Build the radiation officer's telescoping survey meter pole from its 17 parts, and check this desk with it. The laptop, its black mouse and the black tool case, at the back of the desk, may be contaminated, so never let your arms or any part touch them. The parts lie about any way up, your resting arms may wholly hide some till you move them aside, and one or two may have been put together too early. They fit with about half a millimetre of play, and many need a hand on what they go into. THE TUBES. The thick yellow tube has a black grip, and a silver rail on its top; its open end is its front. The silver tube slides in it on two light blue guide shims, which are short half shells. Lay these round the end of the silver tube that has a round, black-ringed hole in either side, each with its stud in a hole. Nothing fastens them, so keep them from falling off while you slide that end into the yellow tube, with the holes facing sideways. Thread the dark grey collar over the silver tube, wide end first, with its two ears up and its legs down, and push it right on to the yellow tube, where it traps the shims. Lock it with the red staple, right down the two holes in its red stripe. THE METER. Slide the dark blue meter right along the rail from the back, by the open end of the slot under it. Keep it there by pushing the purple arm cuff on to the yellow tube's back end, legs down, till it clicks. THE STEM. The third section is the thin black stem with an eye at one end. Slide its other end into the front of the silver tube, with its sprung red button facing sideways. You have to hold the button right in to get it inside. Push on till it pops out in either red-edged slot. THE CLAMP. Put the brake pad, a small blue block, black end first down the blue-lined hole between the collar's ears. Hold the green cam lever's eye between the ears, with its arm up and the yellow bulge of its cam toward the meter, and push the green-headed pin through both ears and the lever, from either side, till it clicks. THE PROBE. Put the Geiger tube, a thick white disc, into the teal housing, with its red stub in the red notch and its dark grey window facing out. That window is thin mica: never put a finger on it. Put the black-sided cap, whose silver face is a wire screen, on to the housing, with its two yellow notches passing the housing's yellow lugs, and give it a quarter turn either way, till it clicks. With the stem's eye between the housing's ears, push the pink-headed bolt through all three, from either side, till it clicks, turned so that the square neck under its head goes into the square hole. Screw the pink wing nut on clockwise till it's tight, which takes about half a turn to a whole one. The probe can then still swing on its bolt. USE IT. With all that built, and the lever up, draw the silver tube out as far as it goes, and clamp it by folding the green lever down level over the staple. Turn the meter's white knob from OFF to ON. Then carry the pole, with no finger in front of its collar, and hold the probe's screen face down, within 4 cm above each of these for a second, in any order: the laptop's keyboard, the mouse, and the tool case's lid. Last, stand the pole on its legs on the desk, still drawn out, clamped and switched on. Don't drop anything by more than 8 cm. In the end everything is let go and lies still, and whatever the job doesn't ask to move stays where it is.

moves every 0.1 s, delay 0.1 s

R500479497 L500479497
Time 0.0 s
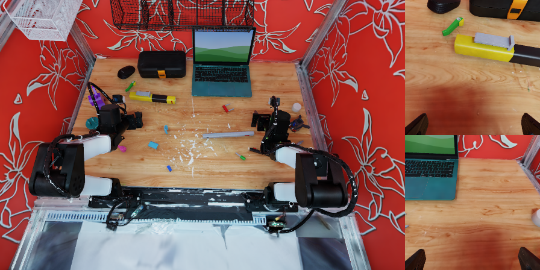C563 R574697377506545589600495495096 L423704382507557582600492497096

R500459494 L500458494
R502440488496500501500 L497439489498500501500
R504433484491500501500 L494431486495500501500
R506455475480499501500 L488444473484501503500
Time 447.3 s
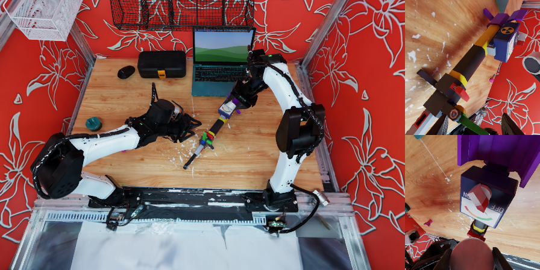C563 R528679370445583494577548457040 L500687352577555532548416526056

R458491484485500516500 L506465515529498490500
R462491485487500515500 L506463514528498490500
R468491488489501513500 L506463513526499490500
R479492492492501510500 L506464512522499491500
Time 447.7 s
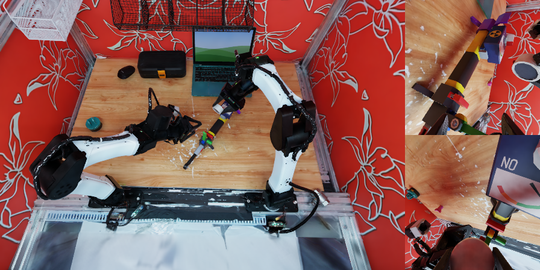C563 R516678366435574484571551452040 L500687354579547540546412512056

R488493496495501507500 L505463512526498491500
R494495499496501505500 L505465511530498490500
R497496500498501504500 L504467510534498490500
R497495500498500504500 L504466512536498489500
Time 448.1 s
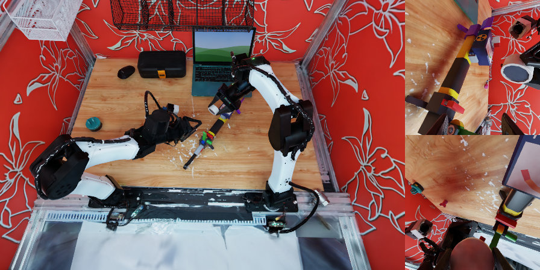C563 R512677364432571481569552449040 L501685355581537546543410498056

R497496499498500504500 L505463513538498488500
R498496499499500503500 L505460513540498487500
R500498499 L508457513535498487500
L510455513530498488500
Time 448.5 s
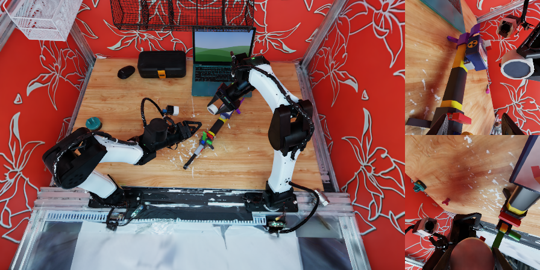C563 R511676364430569481567553449040 L501687357582523552540411477056

L511453513525498488500
L511456512521498489500
L511460512518498490500
L511461512517498491500
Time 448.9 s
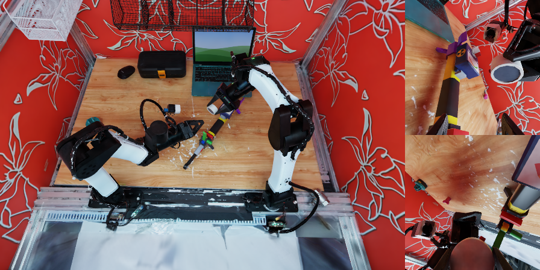C563 R511676364430568480567554448040 L504685359583513554536414464056

L511463511516498491500
L509466510514498492500
L506468507513498492500
L504468506511498492500
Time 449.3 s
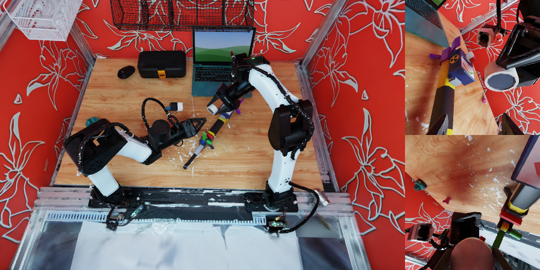C563 R511676364430568480567554448040 L506683361583508555535415460056

L503469505511498493500
L503470505510498493500
L503471505510498493500
L503473504509498493500
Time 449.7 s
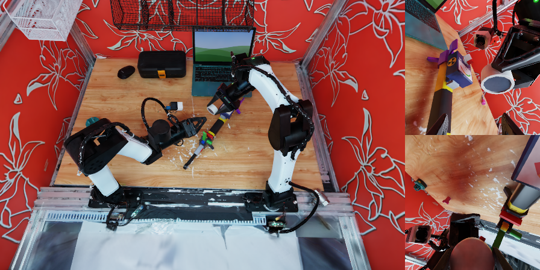C563 R511676364430568480567554449040 L506681361583505556534416457056

L502480503506499495500
L500488501504499497500
L500495500
hold
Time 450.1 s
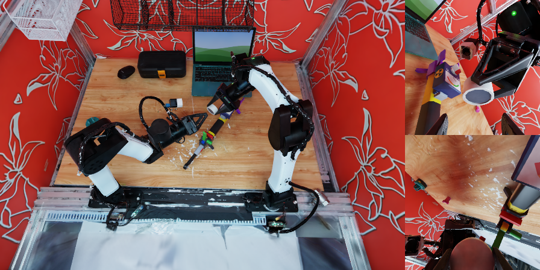C563 R511676364430568480567554449040 L507675363582497557530417452056

hold
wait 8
L503500503499501501500
L506498505
L511497508
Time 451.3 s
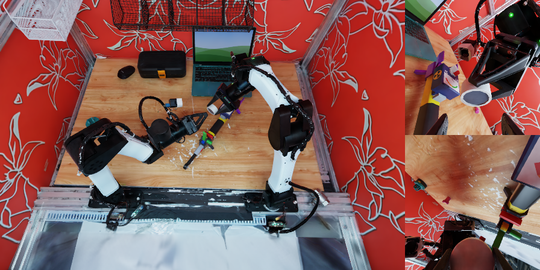C563 R511676364430568480567554449040 L508674363582497557530418452056

L512498510
L512502509
L509508506497501503500
L508510505497501503500
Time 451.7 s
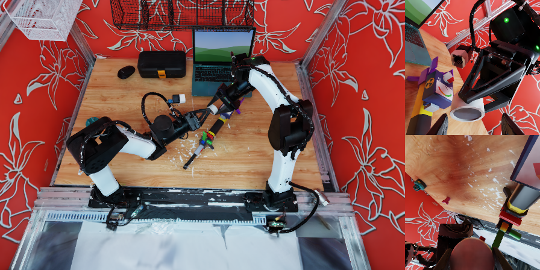C563 R511676364430568480567554449040 L511671365582495557529418451056

L508508505498501503500
L510507506
L510507506
L509507506
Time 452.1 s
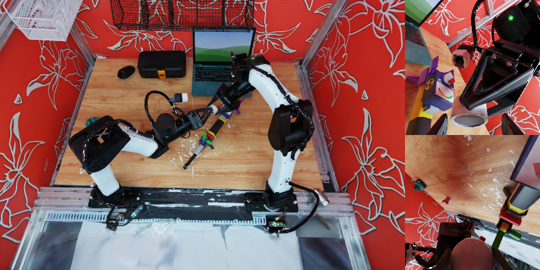C563 R511676364430568480567554449040 L513672367582496557530418451056

L507508504
L504508503
L503507502
L503506502
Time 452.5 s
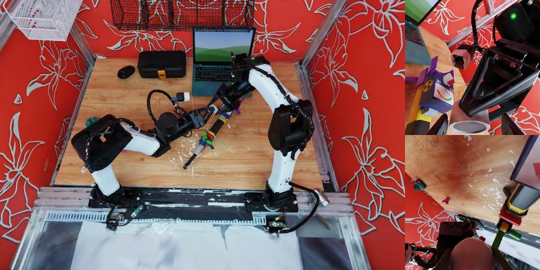C563 R511676364430568480567554449040 L514672367582497557530418452056

L502506502
L502506502
L502505501
L501504501
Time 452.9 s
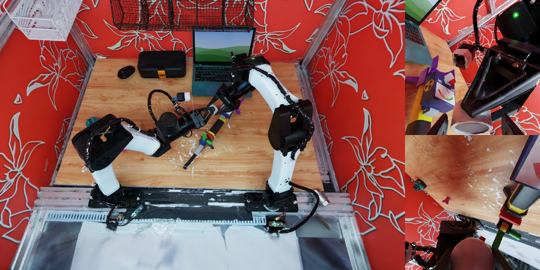C563 R511676364430568480567554449040 L514673368582498557531418452056

hold
hold
hold
L500500500500500500479
